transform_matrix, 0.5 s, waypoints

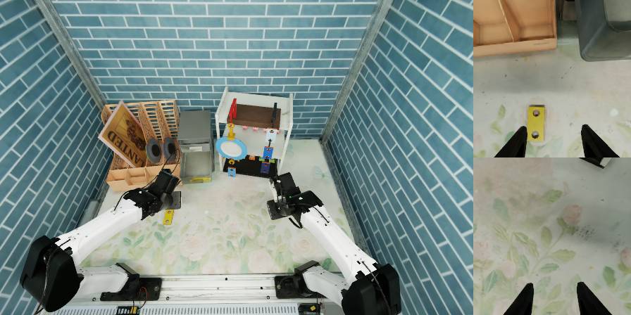R 243 -221 136, 40 10 -91, 25 -97 0, 45. L 295 191 123, 53 2 -84, 3 -100 -1, 55. Camera -128 -60 894, 64 -1 -77, -1 -100 1
right matrix: 0.881 0.248 0.402 0.243 0.226 -0.969 0.101 -0.221 0.415 0.002 -0.910 0.136; gripper: 0.045
left matrix: 0.844 0.029 0.535 0.295 0.019 -1.000 0.025 0.191 0.535 -0.011 -0.845 0.123; gripper: 0.055

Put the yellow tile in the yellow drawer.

right matrix: 0.878 0.259 0.403 0.242 0.236 -0.966 0.105 -0.222 0.417 0.003 -0.909 0.136; gripper: 0.044
left matrix: 1.000 -0.025 -0.018 0.266 -0.025 -1.000 -0.005 0.227 -0.018 0.005 -1.000 0.065; gripper: 0.054
